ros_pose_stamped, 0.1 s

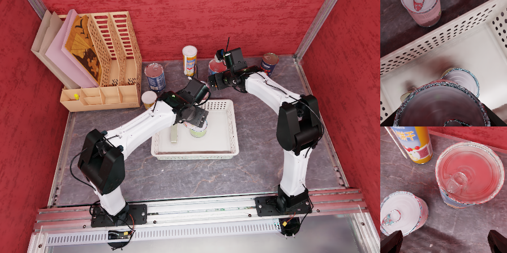R 520 -119 117, 60 21 -77, 33 -94 0, 91. L 338 14 136, 42 -19 -89, -49 -87 -4, 74. Camera -81 43 853, 46 -2 -89, -6 -100 -1
right_pose: {position: {x: 0.5199, y: -0.1190, z: 0.1169}, orientation: {x: -0.927, y: -0.159, z: -0.335, w: 0.055}}
right_gripper: {position: 0.0907}
left_pose: {position: {x: 0.3379, y: 0.0135, z: 0.1361}, orientation: {x: 0.939, y: -0.249, z: 0.233, w: 0.040}}
left_gripper: {position: 0.0742}

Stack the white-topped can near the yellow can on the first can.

right_pose: {position: {x: 0.5177, y: -0.1183, z: 0.1106}, orientation: {x: -0.930, y: -0.163, z: -0.326, w: 0.056}}
right_gripper: {position: 0.0911}
left_pose: {position: {x: 0.3244, y: 0.0012, z: 0.1524}, orientation: {x: 0.918, y: -0.276, z: 0.272, w: 0.082}}
left_gripper: {position: 0.0395}
